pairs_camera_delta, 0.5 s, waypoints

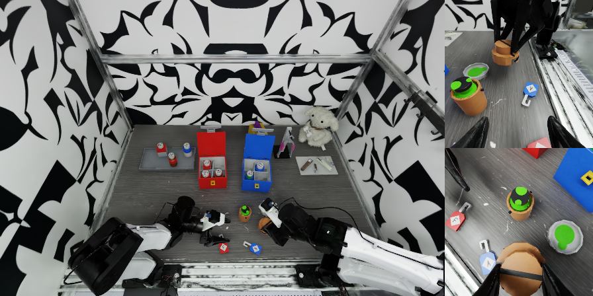R 168 278 783, -45 17 88, 70 -54 47, 41. L 15 304 790, 95 24 20, -6 76 -65, 63. Camera 892, 1 -63 -78

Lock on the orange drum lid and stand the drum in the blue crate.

R: position x=-30 y=-33 z=+3 rotation rx=-0.3 ry=-14.3 rz=-22.0 grip=-11 | L: position x=+10 y=-11 z=+41 rotation rx=+0.9 ry=-2.2 rz=-7.8 grip=+1
